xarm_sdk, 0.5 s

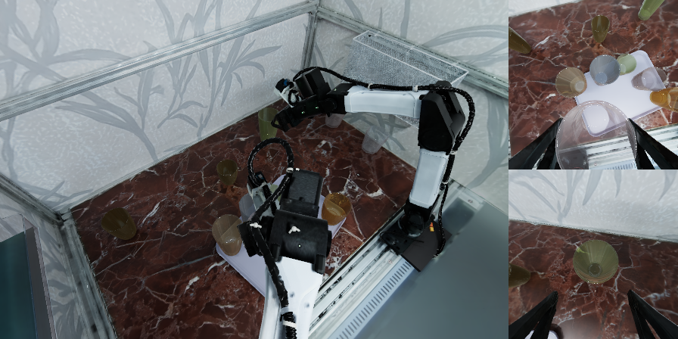R 522 -214 168, 71 14 -69, 19 -98 -1, 94. L 214 126 243, 51 -9 -85, -21 -98 -2, 83. Camera 46 284 759, 47 -37 -80, -61 -79 0
right.set_servo_cartesian([522.3, -214.0, 168.0, -179.5, -46.4, 10.4])
right.set_gripper_position(841)
left.set_servo_cartesian([213.7, 125.7, 242.5, -178.7, -31.3, -12.7])
left.set_gripper_position(739)

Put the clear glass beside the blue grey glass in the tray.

right.set_servo_cartesian([530.2, -214.4, 178.2, -180.2, -48.3, 10.4])
right.set_gripper_position(850)
left.set_servo_cartesian([188.8, 112.2, 144.4, -180.1, -34.5, -9.4])
left.set_gripper_position(696)
